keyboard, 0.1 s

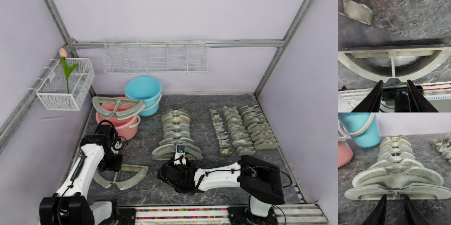R 43 781 370, -4 44 90, 100 6 1, 33. L -249 763 302, -1 100 2, 99 1 -12, 46. Camera 864, 0 77 64, 100 0 0

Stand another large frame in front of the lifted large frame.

R> d2 r4 s5 L> a1 f3
